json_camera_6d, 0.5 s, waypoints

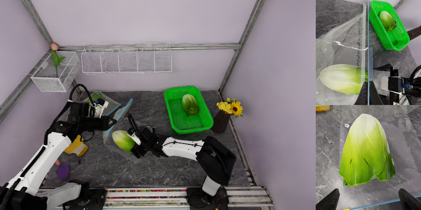R -114 222 851, -55 20 81, 55 -65 53, 91. L -222 85 767, 61 1 79, 79 -5 -61, 3. Camera 894, -1 -63 -77
{"right": {"position": [-0.114, 0.222, 0.851], "rotation": [-0.633, -0.733, -0.248, 0.546, -0.650, 0.528], "gripper": 0.091}, "left": {"position": [-0.222, 0.085, 0.767], "rotation": [-0.037, -0.998, 0.041, 0.792, -0.054, -0.608], "gripper": 0.003}}

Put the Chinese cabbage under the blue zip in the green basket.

{"right": {"position": [-0.134, 0.214, 0.854], "rotation": [-0.608, -0.745, -0.275, 0.554, -0.645, 0.526], "gripper": 0.091}, "left": {"position": [-0.221, 0.085, 0.767], "rotation": [-0.039, -0.998, 0.046, 0.794, -0.059, -0.605], "gripper": 0.000}}
